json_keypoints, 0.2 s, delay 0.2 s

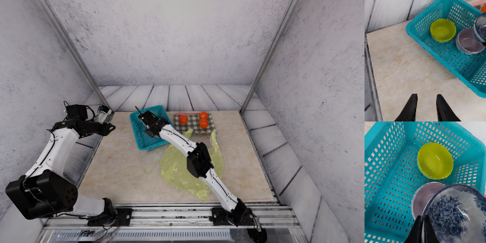R 459 135 141, 60 28 -75, 69 -66 30, 6. L 398 351 236, 63 -23 -74, -35 -94 -1, 24. Camera -62 -59 804, 66 0 -75, 0 -100 -1
{"right": {"points": [387.4, 101.7, 230.9, 450.3, 143.6, 136.8, 468.4, 126.1, 144.9]}, "left": {"points": [321.9, 378.2, 324.5, 390.2, 330.4, 235.6, 405.4, 371.2, 236.0]}}

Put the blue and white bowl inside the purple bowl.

{"right": {"points": [395.5, 112.4, 196.8, 460.4, 154.0, 104.2, 474.2, 140.8, 110.1]}, "left": {"points": [321.9, 378.3, 324.5, 390.1, 330.0, 235.6, 405.5, 371.5, 235.9]}}
